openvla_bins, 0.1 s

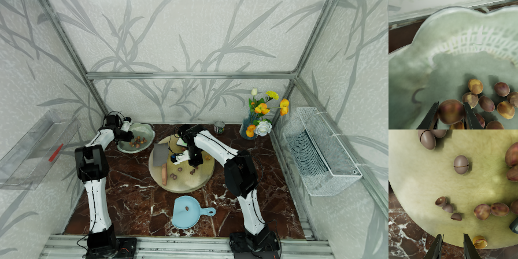R 2 175 871, -1 65 76, -16 -75 64, 28. L -415 47 1098, 16 14 98, 97 16 -18, 30. Camera 888, -2 -66 -75

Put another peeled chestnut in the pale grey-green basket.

129 128 131 128 126 125 73 128 128 128 128 127 128 67
